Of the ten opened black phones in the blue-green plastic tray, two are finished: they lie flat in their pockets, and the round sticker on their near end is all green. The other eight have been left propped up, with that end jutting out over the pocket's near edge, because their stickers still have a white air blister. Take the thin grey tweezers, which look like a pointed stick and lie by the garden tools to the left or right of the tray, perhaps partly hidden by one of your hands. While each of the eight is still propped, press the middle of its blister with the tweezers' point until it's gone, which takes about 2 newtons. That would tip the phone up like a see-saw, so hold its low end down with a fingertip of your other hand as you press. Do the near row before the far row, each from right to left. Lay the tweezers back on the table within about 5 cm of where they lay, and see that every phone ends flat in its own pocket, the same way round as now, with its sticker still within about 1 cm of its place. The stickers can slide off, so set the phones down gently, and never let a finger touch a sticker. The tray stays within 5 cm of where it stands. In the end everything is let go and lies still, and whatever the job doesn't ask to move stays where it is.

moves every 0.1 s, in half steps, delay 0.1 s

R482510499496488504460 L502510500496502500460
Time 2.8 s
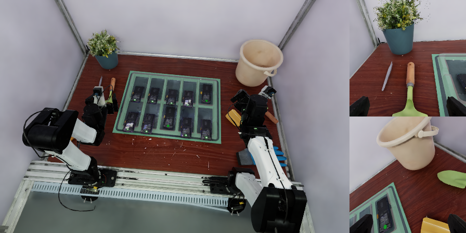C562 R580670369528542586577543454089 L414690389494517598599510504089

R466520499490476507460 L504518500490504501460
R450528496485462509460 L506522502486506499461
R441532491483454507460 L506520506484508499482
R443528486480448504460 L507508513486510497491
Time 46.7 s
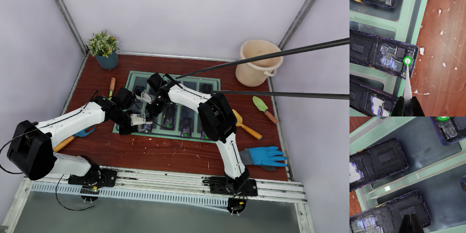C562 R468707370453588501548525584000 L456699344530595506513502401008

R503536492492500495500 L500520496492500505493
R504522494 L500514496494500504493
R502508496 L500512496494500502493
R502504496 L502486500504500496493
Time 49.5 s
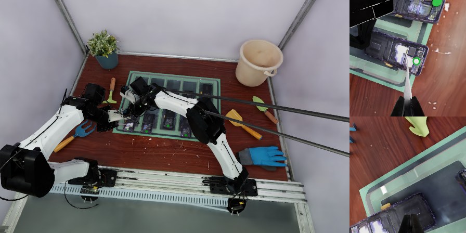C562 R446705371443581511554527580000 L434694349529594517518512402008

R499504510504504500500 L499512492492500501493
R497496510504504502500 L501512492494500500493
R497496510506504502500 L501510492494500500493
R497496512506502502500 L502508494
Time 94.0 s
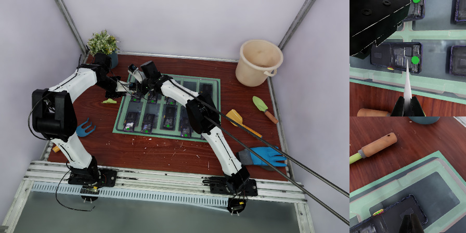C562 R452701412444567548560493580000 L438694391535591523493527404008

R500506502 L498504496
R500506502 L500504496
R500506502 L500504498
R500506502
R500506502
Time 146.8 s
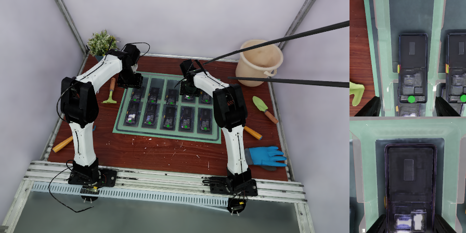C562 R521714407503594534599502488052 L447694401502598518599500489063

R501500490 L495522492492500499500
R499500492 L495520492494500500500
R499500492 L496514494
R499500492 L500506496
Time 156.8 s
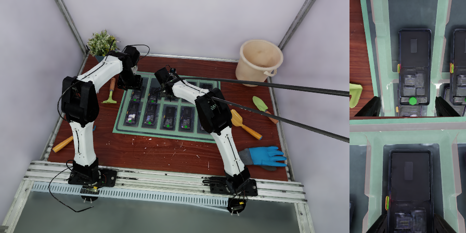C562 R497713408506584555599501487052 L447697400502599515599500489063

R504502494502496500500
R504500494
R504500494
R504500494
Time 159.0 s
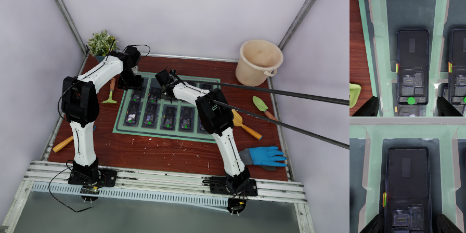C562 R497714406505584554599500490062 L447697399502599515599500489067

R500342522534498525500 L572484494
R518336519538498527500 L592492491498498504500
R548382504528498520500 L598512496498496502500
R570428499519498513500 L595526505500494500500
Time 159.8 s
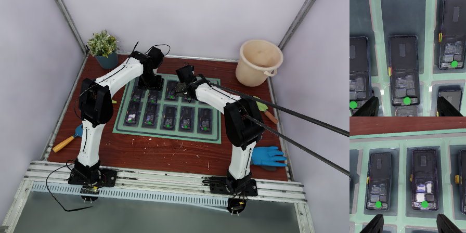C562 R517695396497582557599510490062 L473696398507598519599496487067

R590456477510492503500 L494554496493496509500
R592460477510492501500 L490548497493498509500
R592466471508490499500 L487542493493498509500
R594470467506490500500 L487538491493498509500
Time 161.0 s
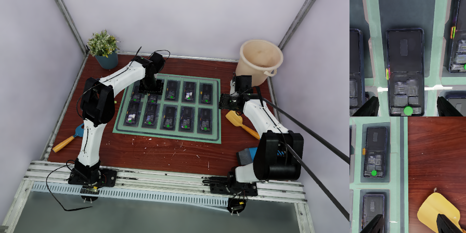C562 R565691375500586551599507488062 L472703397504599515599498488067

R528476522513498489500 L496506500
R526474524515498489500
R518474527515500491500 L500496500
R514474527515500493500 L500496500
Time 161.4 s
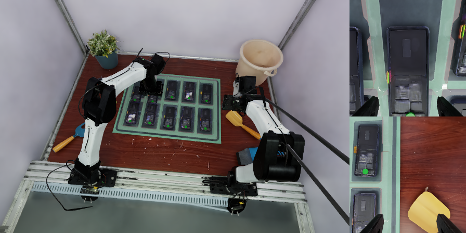C562 R569691374502586550599504488062 L471705397502599515599500489067

R510476527516500495500 L500496500
R510476527516500495500 L500496500
R510474527516500495500 L500496500
R510474527516500495500 L502496500
R510474527514500495500 L502496500
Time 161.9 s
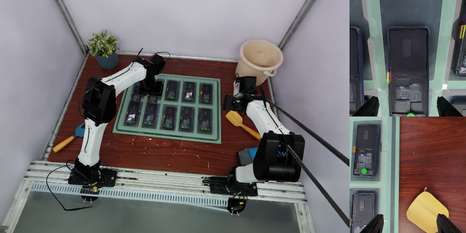C562 R569691374502586551599504489062 L471705397502599515599500489067

R508478523512500495500 L502496500
R505484518508500497500 L500496502
R503486514506500498500 L500496502
R503490508 L502496502
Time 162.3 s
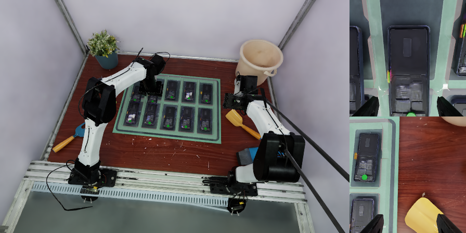C562 R570689377504584554599503489062 L471705397501599514599500489067

R502492506 L502496502
R500496502 L502496502
hold
hold
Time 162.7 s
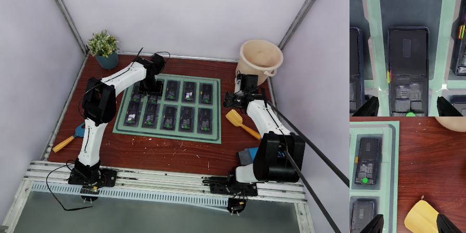C562 R570688378504583556599502489062 L471705397502599515599500489067

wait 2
L500506500
L502512500
L504520504502500498500
L507528508504500498500
L504532506
L502532502
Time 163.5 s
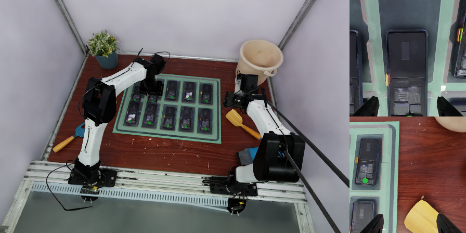C562 R570688378504583556599502489062 L471705398502599516599499489067

L498530498
L495528492496500502500
L495524490
L498520494
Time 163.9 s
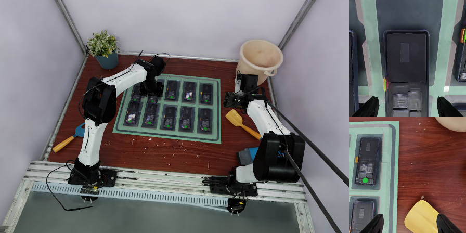C562 R570688378504583556599502489062 L472707398503599516599499489067

L496518494
L496518494
L498518494
L498518494
L498518494
L498516496
L498512498
L500506500
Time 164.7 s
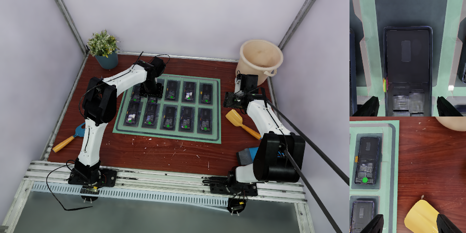C562 R570688378504583556599502489062 L471709397502599515599500489067

hold
hold
hold
hold
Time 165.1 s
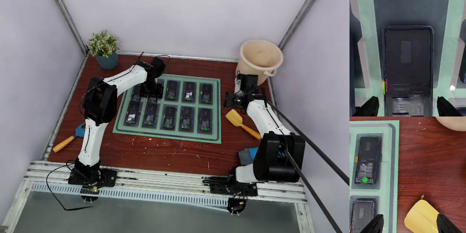C562 R570688378504583556599502489062 L471710397502599515599500489067

L500500500500500500495
L500500500500500500495
L500500500500500500494
L500500500500500500494
L500500500500500500494
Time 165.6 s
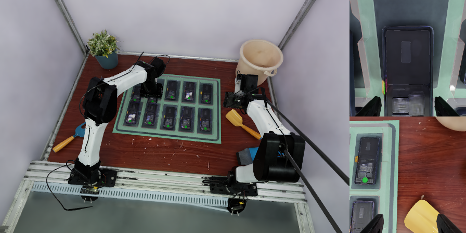C562 R570688378504583556599502489062 L471710397502599515599500489061

L500500500500500500494
L500500500500500500494
L500500500500500500494
L500500500500500500494
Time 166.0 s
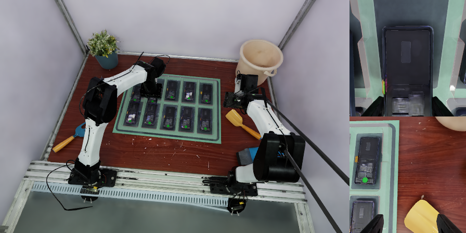C562 R570688378504583556599502489062 L471710397502599515599500489053

L500500498500500500494
L500500500500500500495
L500500500500500500495
L500500500500500500507
hold
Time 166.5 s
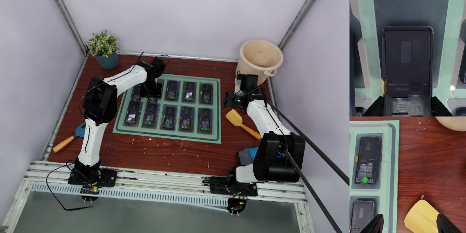C562 R570688378504583556599502489062 L471710397502599515599500489052

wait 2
L498496502
L498490506
L498488522502500500500
L499484538504498500500
L504484554508500499500
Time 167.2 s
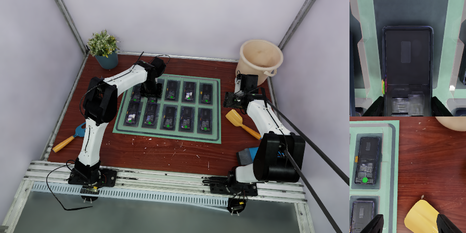C562 R570688378504583556599502489062 L472710398502599515599500489052

L501486562510500499500
L501488566514500501500
L505490566516500501500
L507494558520502498500
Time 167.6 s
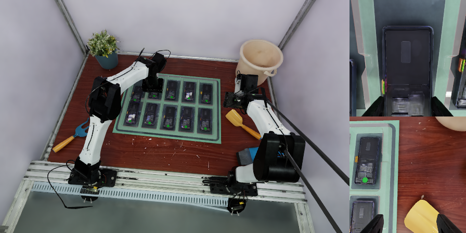C562 R570688378504583556599502489062 L473710407503598520600499491052

L506496552522502498500
L507488544524502496500
L509484535526502496500
L508484523524504496500
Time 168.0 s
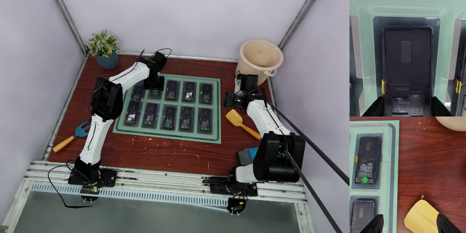C562 R570688378504583556599502489062 L474712412503596527600499491052

L511476517526504496500
L509470515526504496500
L507478511522502496500
L503484510518502499500
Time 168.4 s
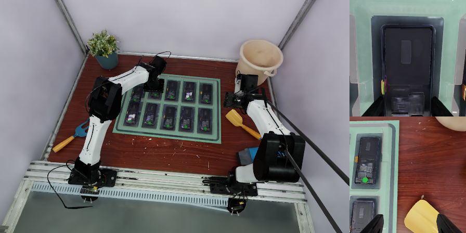C562 R570688378504583556599502489062 L474714412504594533600499491052

L502490504514502499500
L498496498508502499500
L495502492502502502500
L495502492
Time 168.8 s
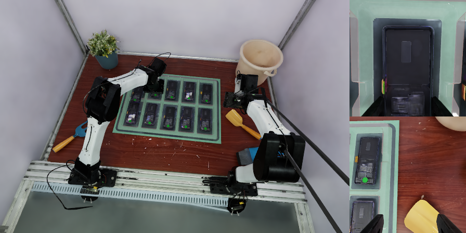C562 R570688378504583556599502489062 L474714412505593538600499491052

L495500492
L495500492
L495502492
L495500492
L495500492
L495500492
L495500492
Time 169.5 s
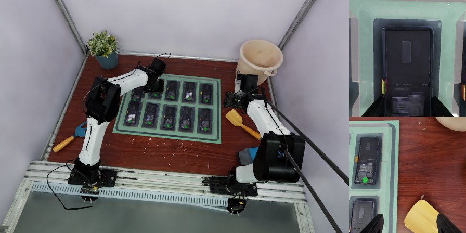C562 R570688378504583556599502489062 L474714412505592538600499491052

L495500492
L495502492
L496500494
L496500494
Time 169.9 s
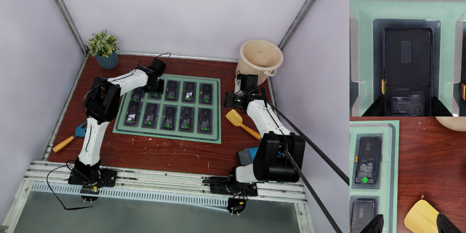C562 R570688378504583556599502489062 L474714412505592538599499490052

L498500496
L498500496
L498500496
L498500496
L498500496
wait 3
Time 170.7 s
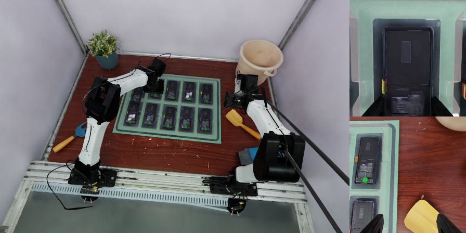C562 R570688378504583556599502489062 L474714412505592538599499489052

hold
L498500498500500500514
L500500500500500500511
L504494506502500498506
L507492511506500496500
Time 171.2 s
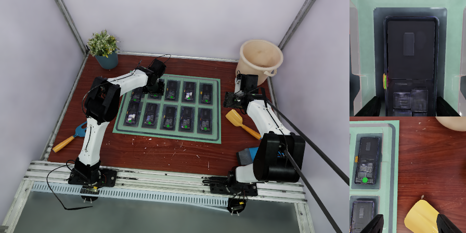C562 R570688378504583556599502489062 L473715410503593535599501489063

L509492513506500496500
L509492513506500496500
L509482511508500495500
L509470513510500493500
L504436496505502492500
L498402478501502490500
L476380448485504489500
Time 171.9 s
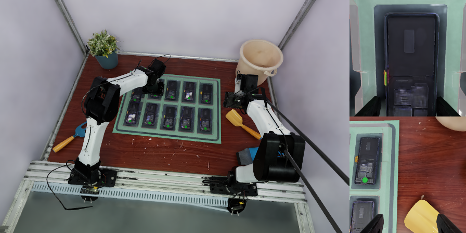C562 R570688378504583556599502489062 L472713408503594534599501489063

L454376429471504492500
L438410429462502497500
L427444440458500501500
L426478448458502505500
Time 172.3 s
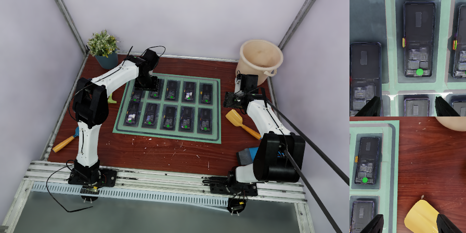C562 R570688378504583556599502489062 L465697400505597523599497489063

L428492455462502507500
L442508480472504504500
L454524504480504504500
L472540526492504501500
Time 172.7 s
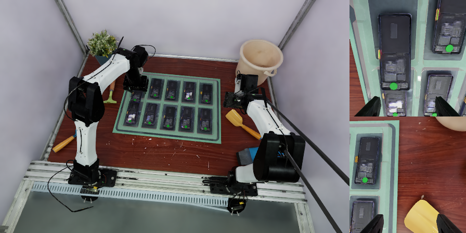C562 R570688378504583556599502489062 L453695395501600506600500491063

L483548543502504498500
L497542540508504495500
L505538538512504495500
L506534520506502498500
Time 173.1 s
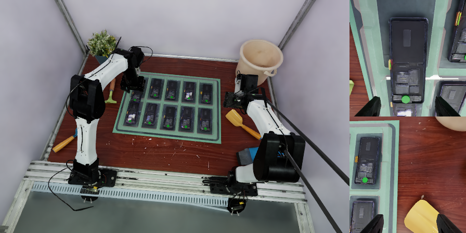C562 R570688378504583556599502489062 L449700398500600504599500490063

L503530508500502500500
L503520508
L503518508
L503518508
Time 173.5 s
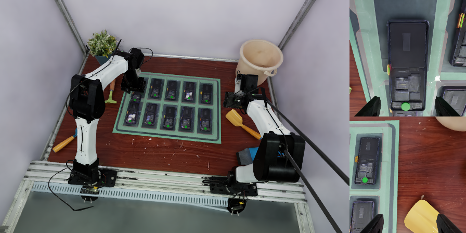C562 R570688378504583556599502489062 L449702398500600505599500489063

L503518508
L505518508
L503518508
L503516508
L502510506
L502502504
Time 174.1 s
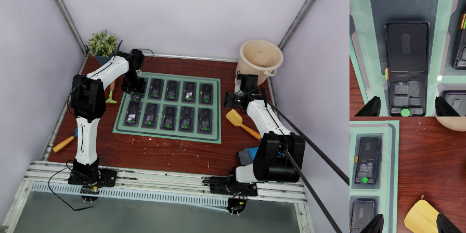C562 R570688378504583556599502489062 L450704399500600504599500489063

hold
hold
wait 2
L498506500500500500505
L498514500500500500505
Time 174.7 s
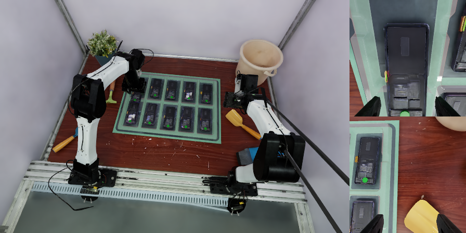C562 R570688378504583556599502489062 L450705399500600505599500489064

L500520504502500498500
L503522510504500498500
L503520512
L503518512
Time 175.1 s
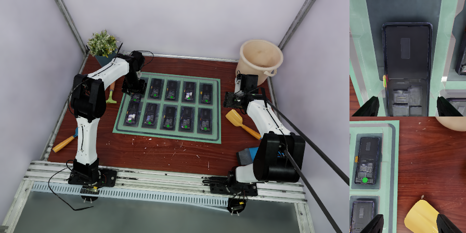C562 R570688378504583556599502489062 L450707399500600505599500489067

L500516502
L498514494498500500500
L498508494
hold
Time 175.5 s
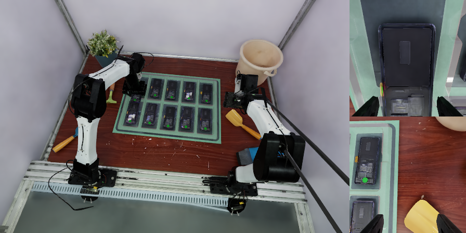C562 R570688378504583556599502489062 L449710399500600505599500488067

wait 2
L500498500500500500495
L500498500500500500495
L500498500500500500494
L500498500500500500494
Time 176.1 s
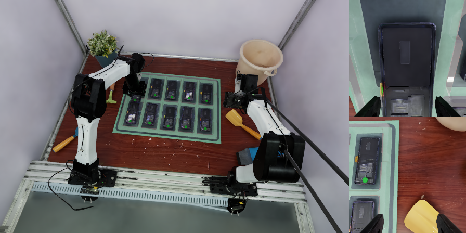C562 R570688378504583556599502489062 L449710399500600505599500488062

L500498500500500500494
L500498500500500500494
L500498500500500500494
L500498500500500500494
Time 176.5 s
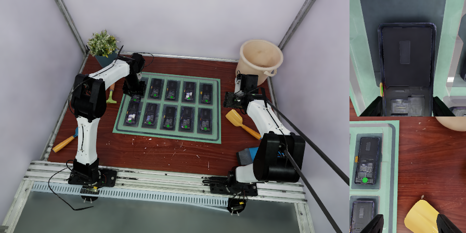C562 R570688378504583556599502489062 L449710399500600505599500488054

L500498500500500500494
L500498502500500500494
L500498502500500500495
L500498502500500500507
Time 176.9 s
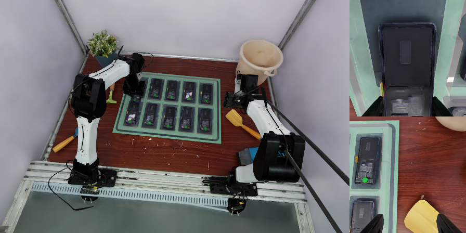C562 R570688378504583556599502489062 L449710399500600505599500488052

hold
L500498504
L500498504
hold
